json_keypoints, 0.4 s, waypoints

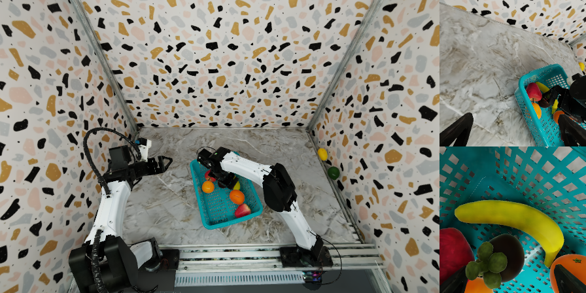R 325 9 61, 21 -19 -96, -61 -79 3, 93. L 328 283 220, 68 -49 -54, -21 -84 49, 93. Camera -125 59 857, 64 -3 -76, -2 -100 2
{"right": {"points": [299.8, 32.7, 176.4, 359.5, 54.3, 59.9, 290.6, -35.6, 63.0]}, "left": {"points": [245.5, 342.0, 284.9, 315.7, 235.6, 247.9, 339.7, 331.3, 191.9]}}

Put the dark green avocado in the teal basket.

{"right": {"points": [299.6, 31.8, 229.0, 358.9, 53.3, 112.1, 289.0, -36.4, 115.5]}, "left": {"points": [245.5, 342.0, 284.9, 315.7, 235.4, 248.0, 339.7, 331.4, 191.8]}}
